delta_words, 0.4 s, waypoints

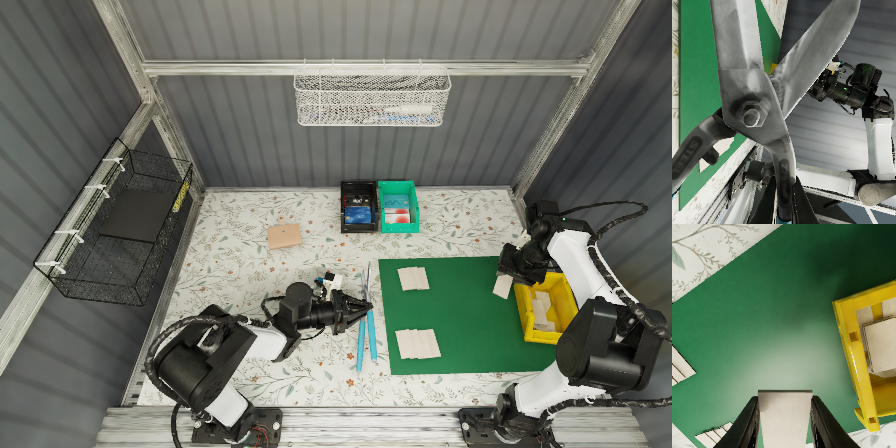R 426 774 427, -2 99 15, 88 9 -47, 35. L 59 772 340, 97 16 20, 12 -97 20, 13. Camera 900, -2 79 61, 100 2 0

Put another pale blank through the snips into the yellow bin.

R right 108 down 16 near 31 tipaway 2 ccw 20 tipright 6 close 11 L right 0 tipaway 0 close 13
